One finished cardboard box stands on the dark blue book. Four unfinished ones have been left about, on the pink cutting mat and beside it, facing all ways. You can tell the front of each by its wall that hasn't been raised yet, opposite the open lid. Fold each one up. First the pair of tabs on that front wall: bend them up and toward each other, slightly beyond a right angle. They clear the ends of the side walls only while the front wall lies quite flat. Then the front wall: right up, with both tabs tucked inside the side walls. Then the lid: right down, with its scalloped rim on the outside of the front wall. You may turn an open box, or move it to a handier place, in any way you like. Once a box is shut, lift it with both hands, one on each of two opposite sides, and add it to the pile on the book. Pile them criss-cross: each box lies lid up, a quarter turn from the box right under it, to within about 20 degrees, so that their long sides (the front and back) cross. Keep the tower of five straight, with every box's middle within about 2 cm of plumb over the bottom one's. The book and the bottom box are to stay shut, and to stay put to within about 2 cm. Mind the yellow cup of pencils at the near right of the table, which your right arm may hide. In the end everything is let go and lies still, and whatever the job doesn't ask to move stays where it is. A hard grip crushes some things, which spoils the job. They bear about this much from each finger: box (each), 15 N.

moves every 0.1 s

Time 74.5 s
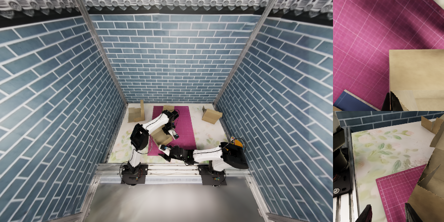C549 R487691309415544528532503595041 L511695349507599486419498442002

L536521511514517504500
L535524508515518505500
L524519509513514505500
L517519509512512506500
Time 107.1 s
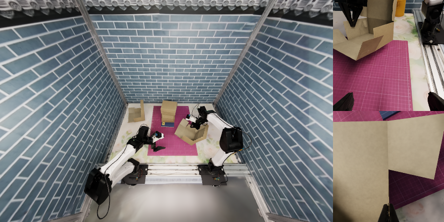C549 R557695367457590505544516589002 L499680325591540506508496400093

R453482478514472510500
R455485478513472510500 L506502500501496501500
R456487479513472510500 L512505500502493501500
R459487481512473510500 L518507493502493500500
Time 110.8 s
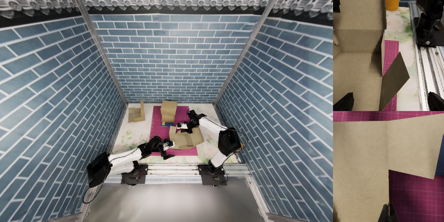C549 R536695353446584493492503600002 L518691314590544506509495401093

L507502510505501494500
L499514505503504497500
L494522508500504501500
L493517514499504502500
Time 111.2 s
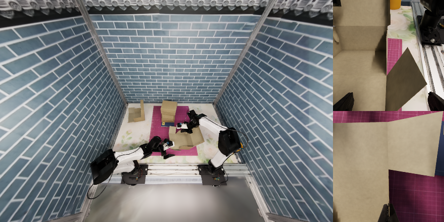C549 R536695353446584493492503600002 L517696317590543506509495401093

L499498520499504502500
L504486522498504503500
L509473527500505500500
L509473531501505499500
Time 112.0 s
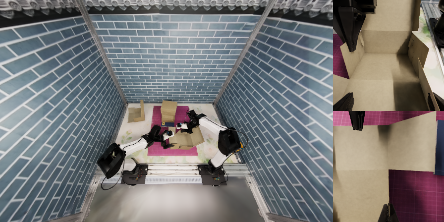C549 R536696353446584493492503600002 L516691333589545505510493401093

L466483486500507499500
L475484500501506498500
L485493515500506499500
L493500529499505500500
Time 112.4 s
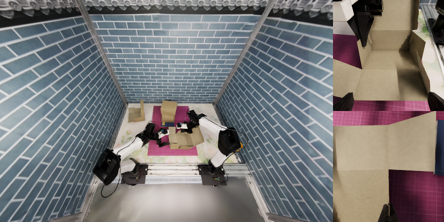C549 R536696353446584493492503600002 L508687337589544506509495401093

L497496527500505499500
L499492529502504498500
L499492532502503497500
L499495540501501498500
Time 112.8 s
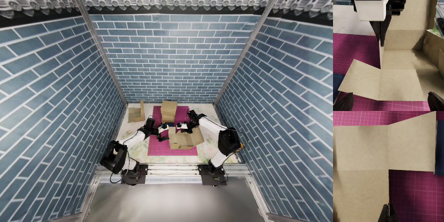C549 R536696353446584493492503600002 L507687348589544507510496401093

L499496533
L512500525502501498500
L525504519503500497500
L532508520503499497500
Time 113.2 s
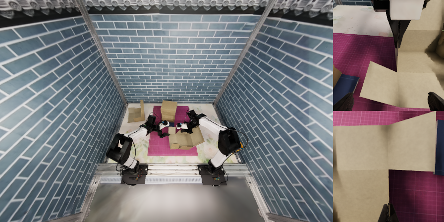C549 R536696353446584493492503600002 L510689356590544508511497401093

L523515508501499499500
L510519496500498500500
L501516491
L501507480497498501500
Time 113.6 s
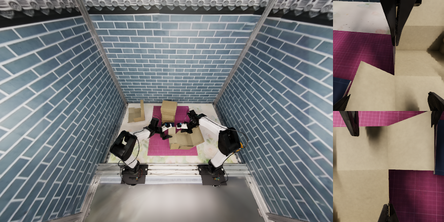C549 R536696353446584493492503600002 L514696354589544508511496401093

L506489474497498501500
L511477468
L511476464500499499500
L505489475498498500500
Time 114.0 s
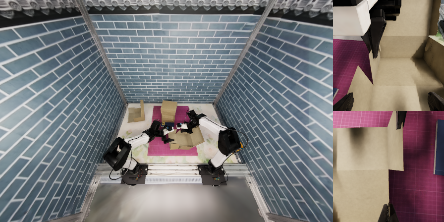C549 R536696353446584493492503600002 L518689343590542508509498400093

L500501477496499502500
L498507476496501503500
L484501479497503502500
L471492484498504501500
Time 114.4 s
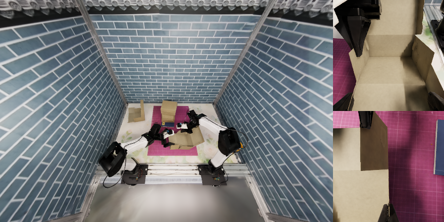C549 R536696353446584493492503600002 L517689336590543506509497400093

L464487490498504500500
L469503491503503498460
L477522487507503496460
L485540486505502497466
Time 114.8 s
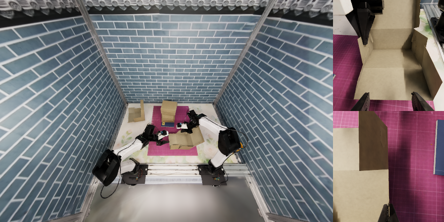C549 R536696353446584493492503600002 L506691334590542509511499401051

L491539493504501497486
L498530502504500497493
L514521506502499498500
L529514507500499499500
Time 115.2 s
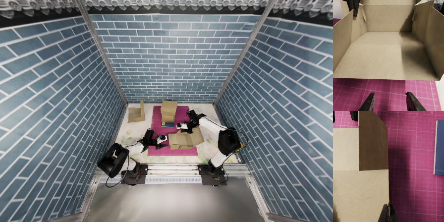C549 R536696353446584493492503600002 L506705332590544509511497401041

L536508508499498500500
L526489505497498502500
L515469506496497503500
L517458508498497501500
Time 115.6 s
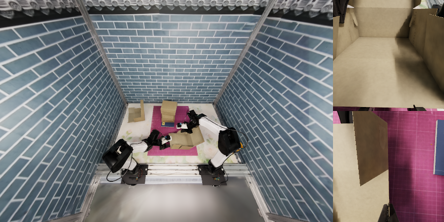C549 R536696353446584493492503600002 L514701331589545507510495401041

L522462508499497500500
L522478506497497502500
L526488508498497501500
L533490511499498500500
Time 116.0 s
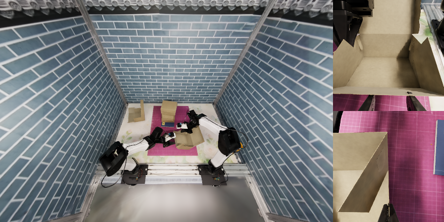C549 R536696353446584493492503600002 L522693332590543508511496401041

L531492511500498499500
L531493511502499498500
L530494511503499497500
L523497507502500499500
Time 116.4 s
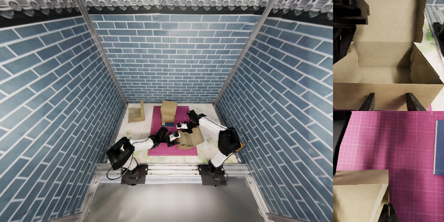C549 R536696353446584493492503600002 L531694333590544507510496401041

L515499504500501500500
L493496498499502501500
L478495493497504502500
L469495488496505503500
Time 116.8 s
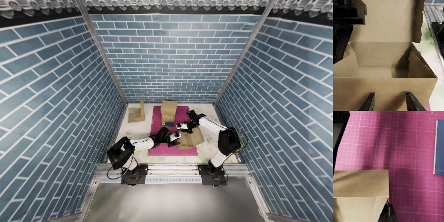C549 R537696353446584493492503600002 L529693332589544506509495401041

L461495485496506503500
L458499483496506503500
L458502482496507503500
R497498498498502495500 L457501481496507502500
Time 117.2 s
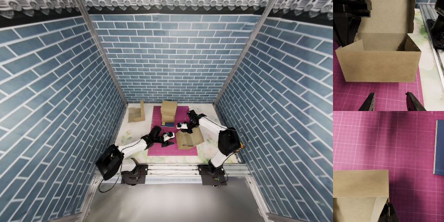C549 R536696353446584493492503600002 L516690331589545505509494401041

R494496496496504489500 L457499479496507502500
R492495495495505485500 L459499479496507501500
R487498492495506481500 L462494487498505501500
R484502490495507479500 L463491495499502500500
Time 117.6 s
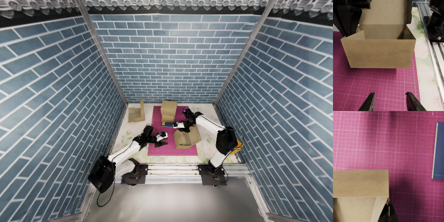C549 R530693353455589493494505600002 L503687330589545506509495401041

R482505489495508478500 L465488500501500499500
R477508493498508478500 L479488498
R477510497501509480500 L492489494501504498500
R479511501503508482500 L500491493500505498500
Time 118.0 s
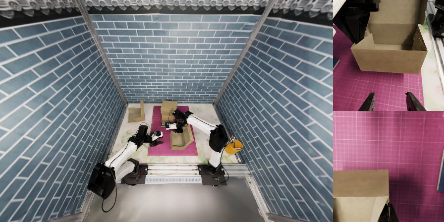C549 R518694351471595493498507600002 L496686331589545510513496401041

R484510501503508484500 L501491494499504498500
R492507503503507488500 L502491496500504498500
R499510501502505491500 L502490496500504498500
R504512499502504493500 L502492497500503498500
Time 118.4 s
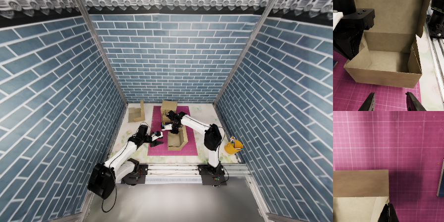C549 R513696351479598496502504600002 L496684330589544508511496401041

R504514498502503495500 L501495498
R502515496501501496500 L501499498
R502517495501501496500
R502515496501500497500
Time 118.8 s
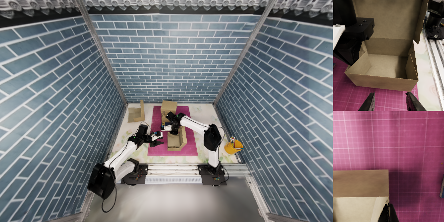C549 R512699350481598497503503600002 L496684329590543506509495401041

R502515497501500497500
R502515497502500497500
R502512498502500497500
R503510498501501497500
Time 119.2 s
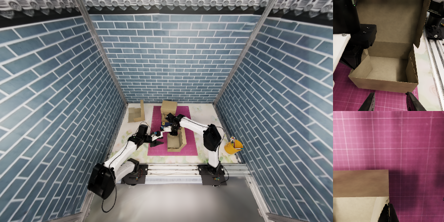C549 R512702350481598498503503600002 L496684329590543506509495401041

R504507499501501497500
R504506499501501497500
R505507499500501497500
R505507498500500497500
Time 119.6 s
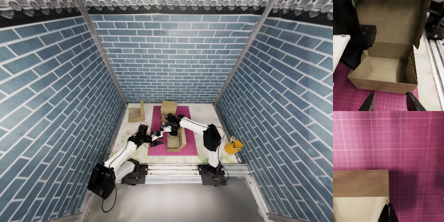C549 R512702350481598499503502600002 L496684329590543506509495401041

R504506498500500497500
R503504498
R501502499
R501502499
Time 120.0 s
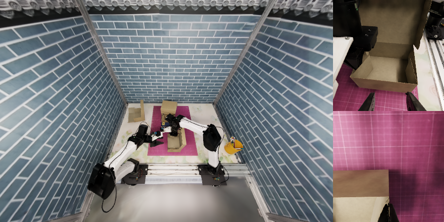C549 R513703350483599499503502600002 L496684329590543506509495401041

hold
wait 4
R499506501501501500500
R498512502
R499514501
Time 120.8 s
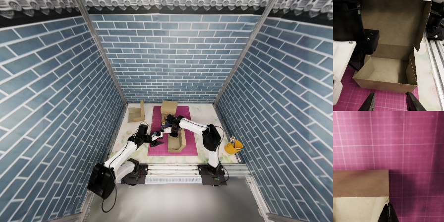C549 R513706349484599499504502600002 L496684330590543506509495401041

R499513500501500499500
R499507501501500500507
R498504501501500500507
R498503501501500500505
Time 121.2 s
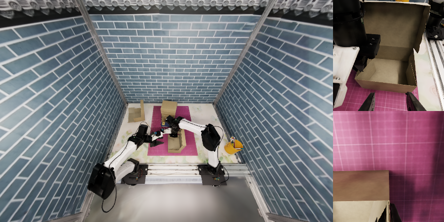C549 R513708349485599499504502600006 L496684330590543506509495401041

R498501502
R498500502
R499499502
R504489499499500498500
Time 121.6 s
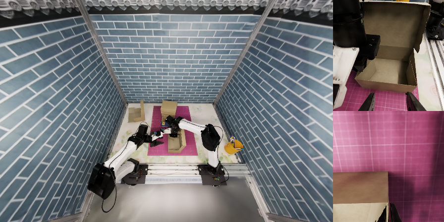C549 R513708349485599499504502600007 L496684330590543506509496401041

R509478495497500496500
R508463497497500497509
R504452500497500498509
R504460500498500499506
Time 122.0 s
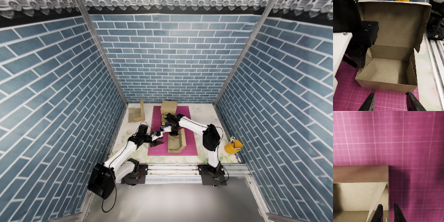C549 R513698349487599498504502600015 L496684330590543507509496401041

R507460494497502502500
R512463488495503504500
R512453486495504508500
R511440486498504512500
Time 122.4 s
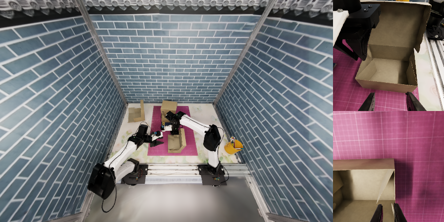C549 R515692347487599493506507600015 L496684330590543507509496401041

R512432486499502515500
R513432483499501515500
R510449485499500512500
R515456483499496513490
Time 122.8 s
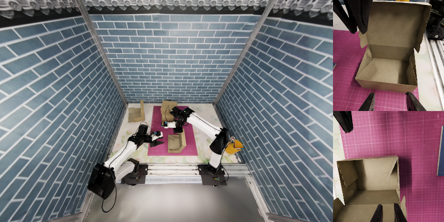C549 R518677344476597494508508599012 L496684330590543507509496401041

R520458481499492515490
R524457480499490517500
R532462485503490519500
R536470491507490521500
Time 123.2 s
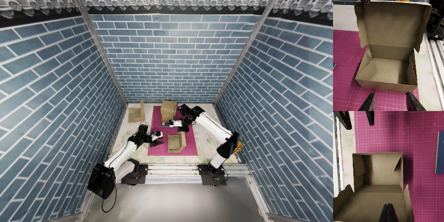C549 R527668341463593492503509600001 L496684330590543507509496401041

R534478495508491519500
R529488495508494519500
R525498492507496519500
R526506488505498519500
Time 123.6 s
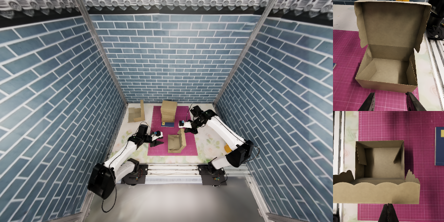C549 R540670338452587494502508600001 L496684330590543506509496401041

R519510487503501519500
R510514486502501519500
R500509489502500516500
R480499496503500514500
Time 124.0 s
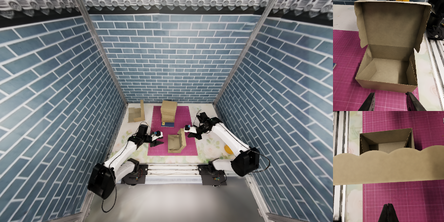C549 R546678334442581494506512599001 L496684330590543506509496401041

R463489503504501513500
R464487503504502511500
R461489503503502511500
R460493505502503510500
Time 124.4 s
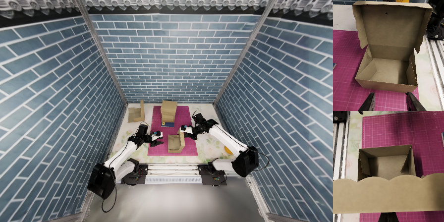C549 R536678334437578496505510599001 L496684330590543506509496401041

R460494505502502509500
R458501506503502510500
R459507508505502510500
R468505508505502509500
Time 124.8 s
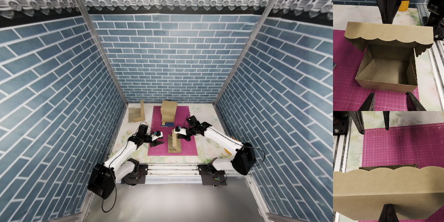C549 R524682333433574495504510599001 L496684330590543506509496401041

R469509510506502510500
R469512511507501511500
R476509508506501509500
R479513506506500510500
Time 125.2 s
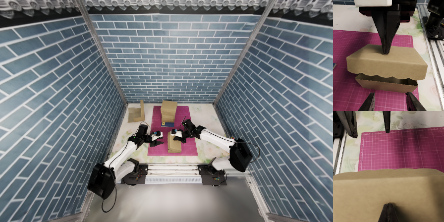C549 R517690332430571496503509600001 L496684330590543507509496401041

R482515505506499512500
R489519503504499512500
R494518502503499511500
R496506503503499511500 L493507499501504503465
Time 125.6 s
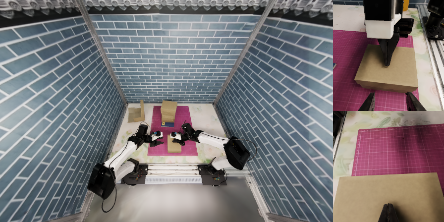C549 R516698332425566496502508600001 L496684330590544506509496401031

R498503503502499508500 L487515498501508505465
R502506499499500503500 L481521500501511506484
R505509497497500499500 L478523499501513506500
R507495493497499498500 L481525501503514505500
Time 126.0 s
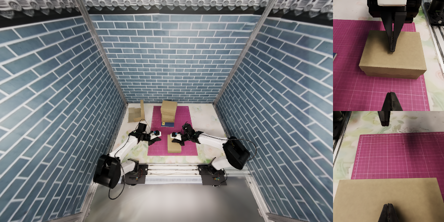C549 R515698332422562497501507600001 L490691334586551502504497400001

R508480490497497497500 L486527504505515504500
R508479490497496497500 L492520500504513501500
R517479486500491500500 L502522502505511501500
R524481485504486504500 L509525504506509501500
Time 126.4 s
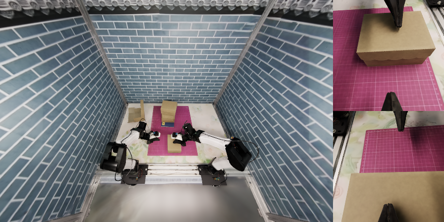C549 R519697329425566491498511599001 L488699337583555495494500400001

R530482482505483506500 L514531509506508501500
R535483490507485510500 L519534505503507501500
R538486496507488512500 L522535499500505500500
R538488501507491513500 L523532494497503499500
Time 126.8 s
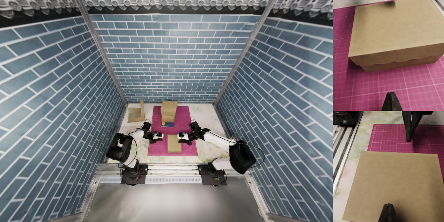C549 R531695330423563488491507599001 L494708339583556490486504401001

R531498505509495512540 L518526488494502499500
R523507509511497512540 L514518486493502500500
R520516514511500510540 L512513484493503500500
R511510513510500509532 L507511484493502500500
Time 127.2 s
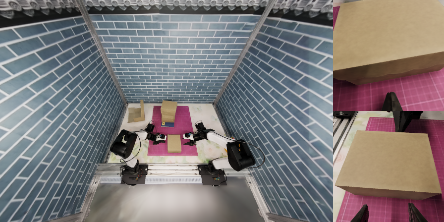C549 R541701333420559493493502600057 L500713337583555486482502402001

R502511510508502506523 L502510486493501501500
R495512506506503505507 L498508489494500501500
R493515505503505503500 L497507488494500501500
R493515506501505502500 L497507488494500501500
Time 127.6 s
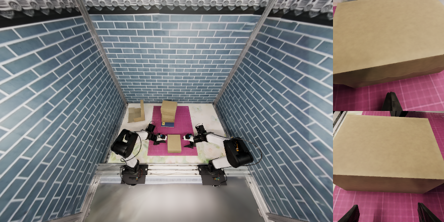C549 R541708333419558497497500600071 L500713337583555485482501402001

R494508509502505501500 L497507488494500501500
R496505507502504502500 L498506489495500501500
R498503503501503502500 L499505492496500500500
R498504500 L499502495
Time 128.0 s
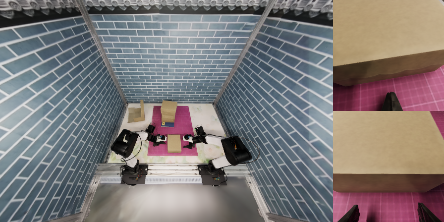C549 R540712333419558500501501600071 L500715335582555483482497402001

R498503498499501501500 L500500498
R498503498
R499503497499501501500
R499503497
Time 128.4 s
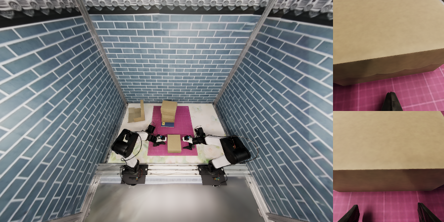C549 R540714332419558499501503600071 L500715334582555483482496402001

hold
R498498501
R499497502
R499497502
